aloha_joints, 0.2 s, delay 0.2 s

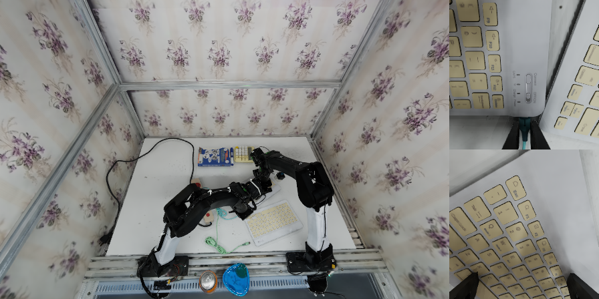R joints 24 122 87 -56 1 106, 359 -148 20, 1 -1 -100, -99 -13 0, 90. L joints -57 117 78 -42 0 -1, 218 -35 15, 9 -13 -99, -83 -56 -1, 9. Camera -131 71 892, 65 -3 -76, -3 -100 1
[-0.993, 2.041, 1.357, -0.730, -0.007, -0.022, 0.10, 0.412, 2.134, 1.519, -0.971, 0.019, 1.852, 1.00]

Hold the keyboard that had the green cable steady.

[-0.991, 2.041, 1.347, -0.755, -0.003, -0.021, 0.23, 0.408, 2.140, 1.519, -0.965, 0.022, 1.849, 1.00]
